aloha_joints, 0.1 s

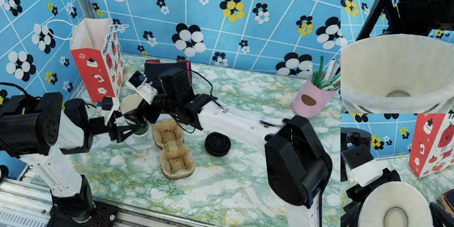R joints 54 121 95 -3 -24 -12, 302 222 183, 15 89 -44, 99 -17 -1, 94. L joints 20 96 17 59 78 19, 295 233 114, 51 -86 -8, -86 -51 2, 79. Camera -107 7 728, 59 14 -80, 23 -97 -1
[0.341, 1.677, 0.296, 1.033, 1.360, 0.326, 0.83, 0.944, 2.111, 1.659, -0.050, -0.419, -0.214, 1.00]

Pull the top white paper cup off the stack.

[0.341, 1.677, 0.296, 1.033, 1.360, 0.326, 0.81, 0.944, 2.111, 1.659, -0.050, -0.419, -0.214, 0.95]
